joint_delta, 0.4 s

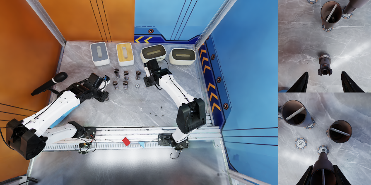R joints 28 107 82 -47 0 0, 374 -112 97, 29 15 -95, 46 -89 0, 37. L joints -27 74 52 -48 0 0, 247 181 109, 30 -15 -94, -45 -90 0, 58. Camera 15 -35 849, 34 -2 -94, 9 -99 5

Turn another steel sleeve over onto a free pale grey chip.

R500500470550501500487 L502515440578502496494
